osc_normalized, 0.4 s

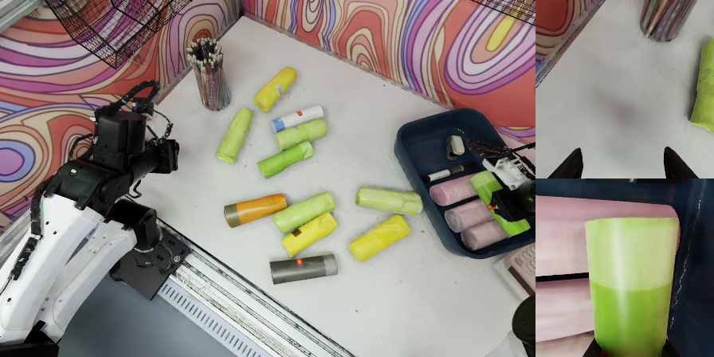R 491 -333 75, 20 -4 -98, 77 -61 18, 36. L 179 378 114, 60 33 -73, 49 -87 1, 60. Camera 42 -5 699, 32 22 -92, 55 -84 -1

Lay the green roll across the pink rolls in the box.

[0.006, 0.022, 0.069, 0.003, -0.041, 0.000, -0.26, 0.000, 0.000, 0.000, 0.000, 0.000, 0.000, -0.31]
